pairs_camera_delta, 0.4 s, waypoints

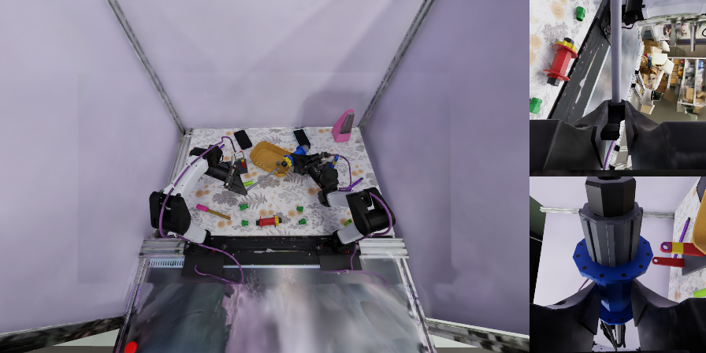R 130 -88 885, -58 -77 28, -9 39 92, 34. L -83 62 801, 91 37 18, 25 -17 -95, 21. Camera 958, -2 -51 -86

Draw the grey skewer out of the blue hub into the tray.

R: position x=+0 y=+0 z=+0 rotation rx=+0.0 ry=+0.0 rz=-0.2 grip=-34 | L: position x=+0 y=+1 z=-3 rotation rx=-2.1 ry=+1.7 rz=-1.3 grip=-21
